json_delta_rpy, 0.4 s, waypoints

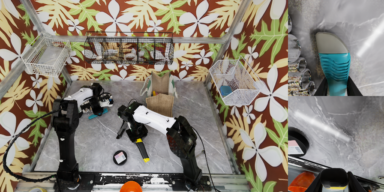R 189 -24 102, -21 -7 -98, 47 -88 -4, 38. L 422 262 13, -1 1 -100, -88 -48 0, 28. Camera -120 -56 886, 63 0 -78, 1 -100 0

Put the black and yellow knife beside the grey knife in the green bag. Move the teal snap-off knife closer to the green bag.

{"right": {"position": {"x": 33.2, "y": -23.4, "z": 98.9}, "rotation": {"roll": 10.7, "pitch": -11.7, "yaw": -4.5}, "grip": 0.00}, "left": {"position": {"x": -10.7, "y": -13.7, "z": 68.3}, "rotation": {"roll": -0.3, "pitch": 0.6, "yaw": -1.7}, "grip": 0.00}}
